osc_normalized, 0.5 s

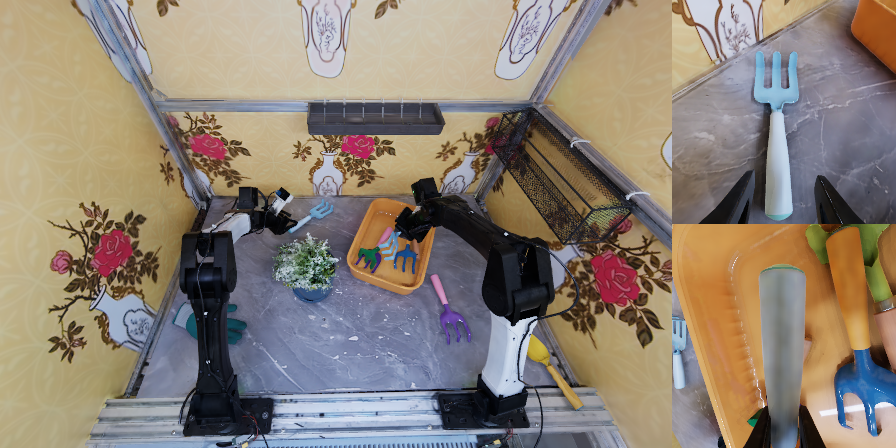R 483 -167 104, 37 29 -88, -51 -73 -46, 18. L 575 204 63, 48 -66 -58, -75 -65 12, 40. Camera -60 56 796, 64 -2 -77, -2 -100 0

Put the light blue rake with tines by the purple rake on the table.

[-0.013, -0.001, 0.014, -0.007, 0.005, -0.005, 0.92, 0.000, 0.000, 0.000, 0.000, 0.000, 0.000, 0.07]
